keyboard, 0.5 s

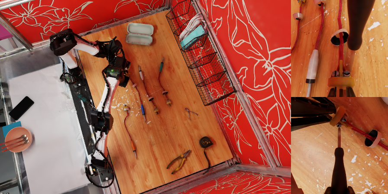R -138 1288 441, 5 99 15, 90 2 -43, 18. L -122 1354 531, 62 59 -52, -78 54 -32, 14. Camera 1400, 1 97 26, 100 -1 0

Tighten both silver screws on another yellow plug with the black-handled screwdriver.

R> f1 s1 x14 L> r2 s2 x14
